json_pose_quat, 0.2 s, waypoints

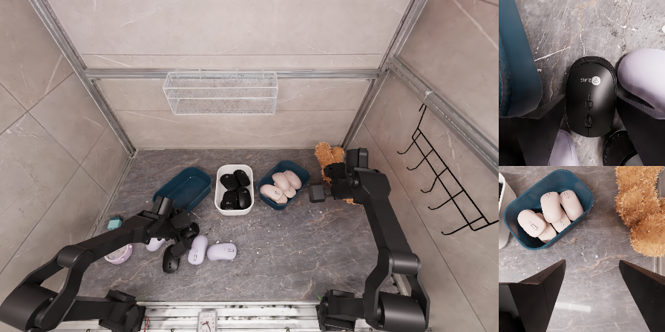R 343 -340 195, 47 5 -88, 11 -99 0, 65. L 274 195 23, 31 -27 -91, -83 -54 -13, 56. Camera -48 -56 803, 65 -1 -76, -1 -100 0
{"right": {"position": [0.343, -0.340, 0.195], "rotation": [0.011, -0.968, -0.052, -0.244], "gripper": 0.065}, "left": {"position": [0.274, 0.195, 0.023], "rotation": [0.041, 0.852, -0.480, 0.205], "gripper": 0.056}}

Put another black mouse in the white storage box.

{"right": {"rotation": [0.011, -0.968, -0.051, -0.244], "gripper": 0.067}, "left": {"position": [0.273, 0.196, 0.036], "rotation": [0.041, 0.852, -0.481, 0.204], "gripper": 0.046}}
